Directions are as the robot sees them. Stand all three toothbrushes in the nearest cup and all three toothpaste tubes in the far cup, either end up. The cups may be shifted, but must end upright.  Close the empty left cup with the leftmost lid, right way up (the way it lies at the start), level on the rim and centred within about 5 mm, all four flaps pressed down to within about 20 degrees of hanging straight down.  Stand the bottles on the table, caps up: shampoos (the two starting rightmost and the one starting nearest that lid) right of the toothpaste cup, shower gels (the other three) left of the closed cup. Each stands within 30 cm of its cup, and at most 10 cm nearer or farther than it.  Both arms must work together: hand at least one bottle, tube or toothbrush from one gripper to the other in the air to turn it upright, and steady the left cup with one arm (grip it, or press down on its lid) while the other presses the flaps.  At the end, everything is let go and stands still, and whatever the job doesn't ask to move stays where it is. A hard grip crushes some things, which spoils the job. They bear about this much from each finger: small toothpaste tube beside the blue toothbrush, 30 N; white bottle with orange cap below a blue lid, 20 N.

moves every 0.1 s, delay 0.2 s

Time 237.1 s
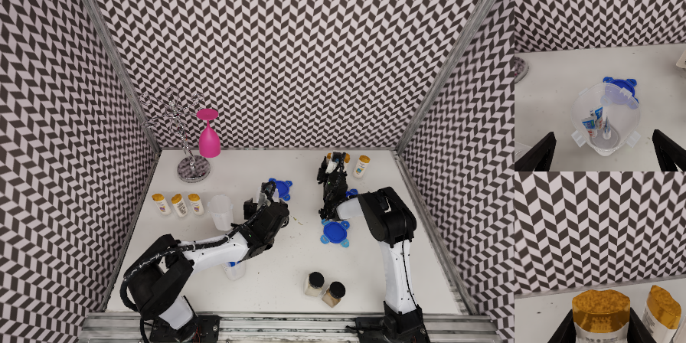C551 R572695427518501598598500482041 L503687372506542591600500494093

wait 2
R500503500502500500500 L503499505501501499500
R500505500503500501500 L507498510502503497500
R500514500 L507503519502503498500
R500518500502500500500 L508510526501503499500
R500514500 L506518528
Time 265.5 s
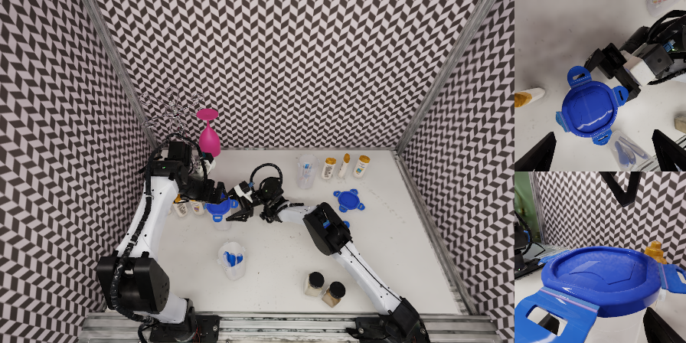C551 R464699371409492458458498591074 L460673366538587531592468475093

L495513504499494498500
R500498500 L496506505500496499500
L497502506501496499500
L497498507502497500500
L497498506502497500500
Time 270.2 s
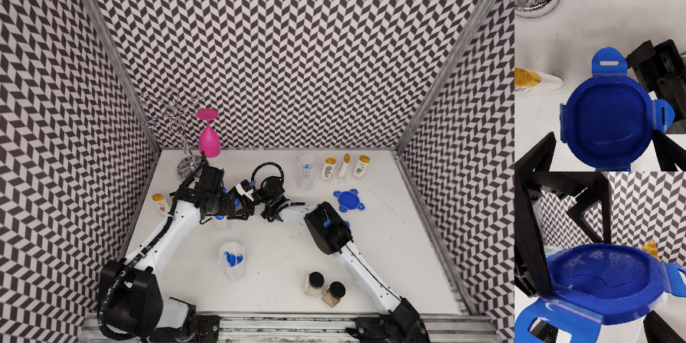C551 R464699373409492460460498592074 L462688367502588548600497503093

R498500494 L502516503495499506489
R498500494 L501516502495499505493
R498500494 L499516502495499505500
R498500494 L499516502495499504500
R498500493 L499516502495499504500
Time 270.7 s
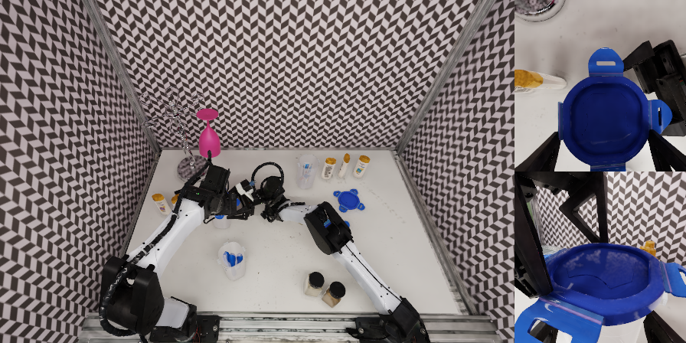C551 R464699373408492461461498592074 L463687367499587549600500503084

R498500493 L499516502495499504510
R498500493 L499516501495499504510
R498500493 L500515498494500503507
R498500493 L503514494492502501500
R498500493 L506505492491506496500
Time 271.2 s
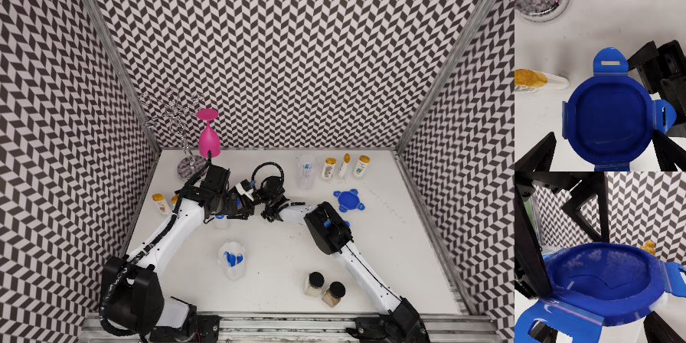C551 R464699373408492461461498592074 L462687367497587549600501504093

R498500493 L510495489491510491500
R498500493 L508483491493515486500
R500500495 L505470497497518484500
R502500499 L501468501502527492500
R503499500 L501472500505535501500
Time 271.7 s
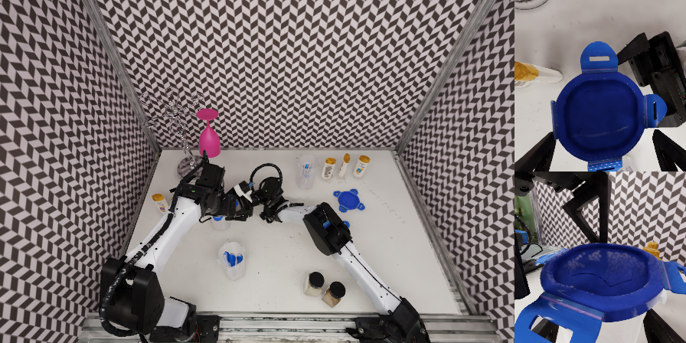C551 R463699372409492460460497592074 L461686365509590542600491498093

R503499500 L504484497506544511500
R503499500 L505491496507549517500
R503500500 L505493496508553520500
R503499500 L504493498509554521500
R503499500 L503493499509554521500
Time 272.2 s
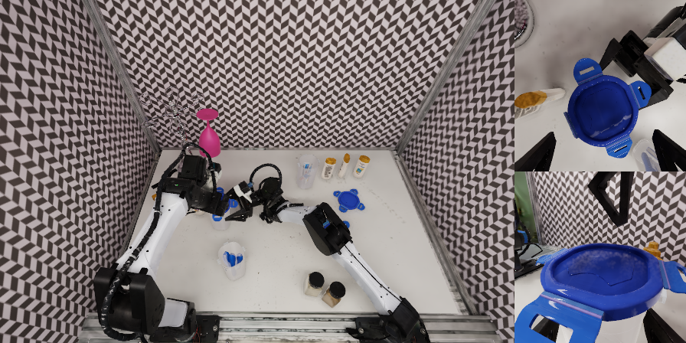C551 R463699372409492460460498592074 L460680365519589541589501455093

R503499501 L503495500509554521500
R502499502 L503496500508551519500
R502499502 L503498501507548518500
R502499502 L504499501506540514500
R502499502 L504499502505534511500
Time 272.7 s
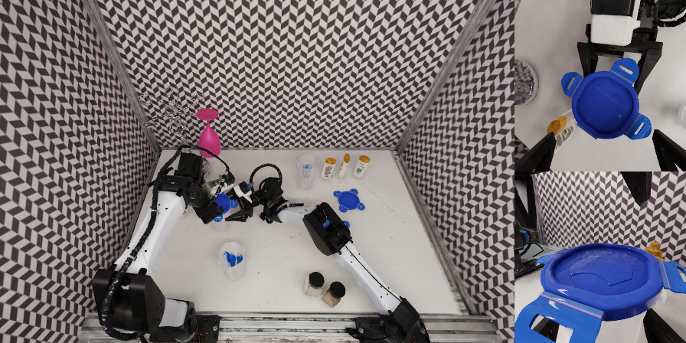C551 R463699371409492459459497591074 L459678365520590539546527415093

R502499502 L505498502503524507500
L505498502501517504500
L506498502500511501500
L506499502499508500500
L506499502499505499500
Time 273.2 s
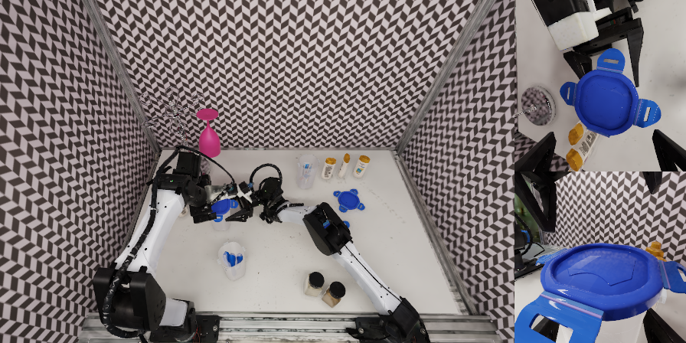C551 R463699371409492459459498591074 L458678365520590539519535408093

L506499502498504498500
L505500501498503498500
L504500500
L502500499
hold
